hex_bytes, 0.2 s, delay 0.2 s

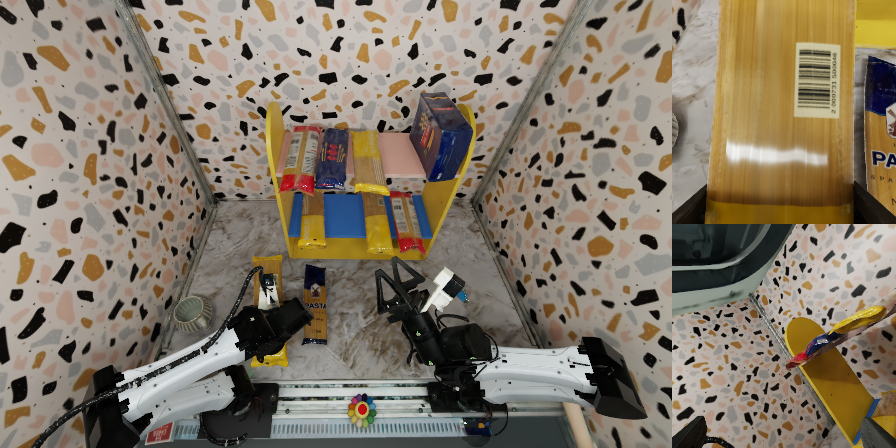R 114 487 294, -46 -48 74, 49 56 67, 94. L -177 735 321, -25 67 70, 97 13 22, 80. Camera 880, 1 76 65, 100 -1 0

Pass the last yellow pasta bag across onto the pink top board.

7F98018007FE7F380100287E6D084D8E48A4887950
